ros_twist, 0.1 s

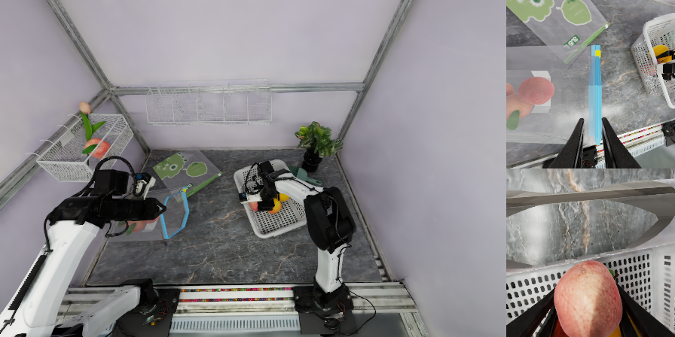R 356 -88 43, 8 35 -93, 98 16 14, 68. L 245 263 215, 43 -26 -86, -8 -96 25, 21. Camera -52 -61 791, 64 -1 -77, -2 -100 0

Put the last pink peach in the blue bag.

right_twist: {linear: {x: -0.017, y: -0.019, z: 0.057}, angular: {x: -0.02, y: 0.05, z: -0.01}}
right_gripper: {position: 0.063}
left_twist: {linear: {x: 0.000, y: 0.000, z: 0.000}, angular: {x: 0.00, y: 0.00, z: 0.00}}
left_gripper: {position: 0.016}
